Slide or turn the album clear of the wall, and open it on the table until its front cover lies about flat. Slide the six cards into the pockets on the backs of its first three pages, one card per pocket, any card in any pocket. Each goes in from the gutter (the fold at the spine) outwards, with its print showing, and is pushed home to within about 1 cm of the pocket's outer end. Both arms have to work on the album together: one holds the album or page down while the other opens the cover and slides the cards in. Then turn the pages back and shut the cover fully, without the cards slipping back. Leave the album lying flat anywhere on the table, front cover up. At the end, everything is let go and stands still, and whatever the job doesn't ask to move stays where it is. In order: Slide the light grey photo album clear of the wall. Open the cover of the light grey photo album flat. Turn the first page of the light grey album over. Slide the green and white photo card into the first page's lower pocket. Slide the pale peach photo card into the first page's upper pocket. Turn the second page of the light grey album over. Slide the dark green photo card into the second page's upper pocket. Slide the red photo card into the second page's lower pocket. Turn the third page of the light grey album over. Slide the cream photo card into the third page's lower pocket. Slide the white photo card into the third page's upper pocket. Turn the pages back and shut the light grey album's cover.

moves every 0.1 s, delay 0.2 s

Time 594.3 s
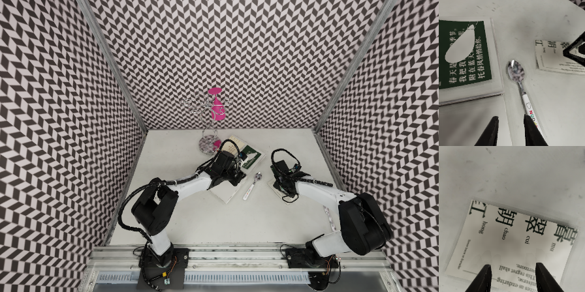C551 R581710350525588541582503443041 L530694358566565537562482423027

R505493501504483501500 L530494491500483496495
R503492502504486501500 L526494494501486496500
R503491504505485501500 L528495495500485496491
R504492504505484502500 L528496496500483495491
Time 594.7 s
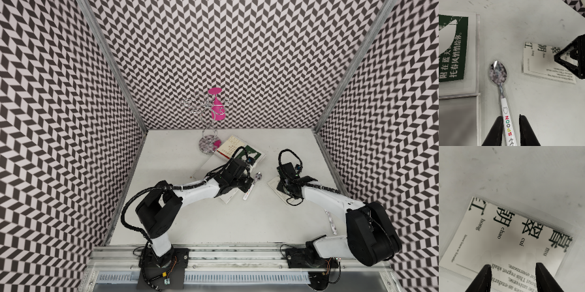C551 R583710349519587545588505453041 L538694351563566541568479430018

R507493503505482502500 L533496493499482495495
R503492503505485502500 L526497493500485496500
R502492504505483501495 L525499493499484496490
R502492504506482502495 L524502493498483497490
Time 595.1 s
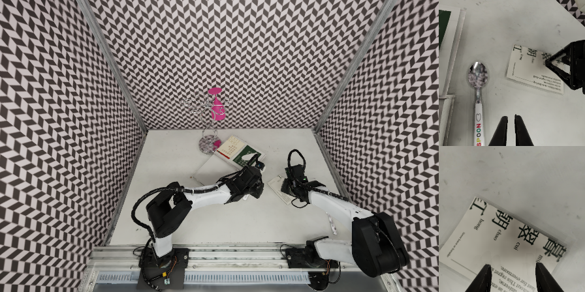C551 R586709349512586550593507464041 L549695346560566545574476437009

R506493503506481502500 L529505491497481497500
R503492504506484502500 L522505492498484498500
R502492505506482502500 L520508490497483499500
R503493504507480502500 L520511491496480499500
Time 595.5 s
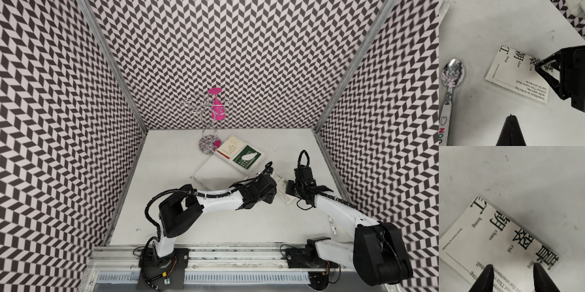C551 R589709349505585553597510476037 L560696341557566549579471446000

R505493503507480502500 L524512490496478498500
R505493503509477502500 L519518490494476498500
R503492504509475502500 L510521493493476499500
R501492504509476502500 L501518500495477499500
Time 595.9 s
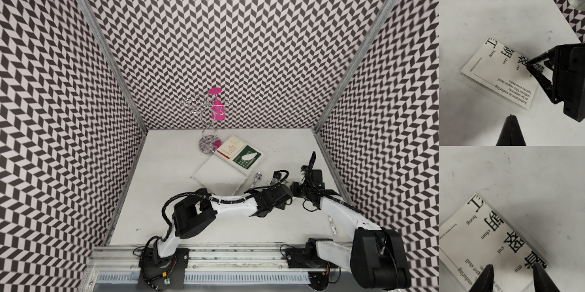C551 R593710349496583556599512489037 L570700335552568552585467459000

R499492503510475502495 L495517504498482500500
R497494503509475502495 L492515506500487500500
R498497501508477503500 L493513505502492501500
R495497501506481502500 L495509505502494501500
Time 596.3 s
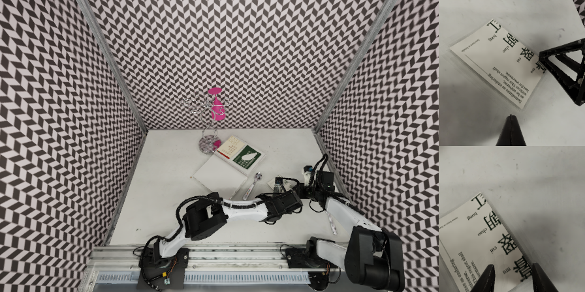C551 R597709349485579559599513507034 L573706333544571555590463476000

R494496502508480503500 L495507504503496501500
R495496502509478503500 L496505504503496501500
R497497502508479503500 L496504504503496501500
R495497502510476503500 L496504504503496501500
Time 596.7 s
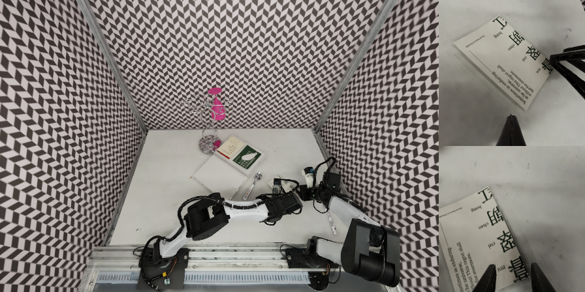C551 R598711349475577558596515522033 L572708333542572555590463479000

R492494503512473503500 L496504504503496501500
R493491504511478503500 L497504503503497501500
R492489504509484503500 L498502502
R491487503507490503500 L498502501
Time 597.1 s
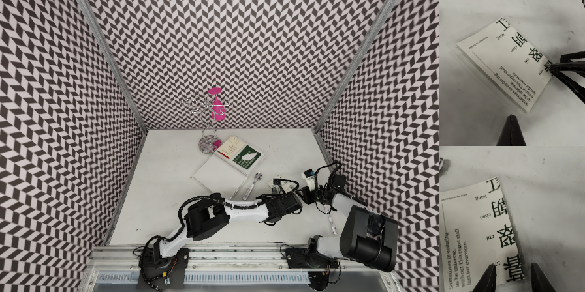C551 R599714348463574556590515540033 L572708334541571557591464480000

R493489503504493503500 L498501501
R495490502503496503500 L499501500
R496490502503496503500
R496493502502497503500
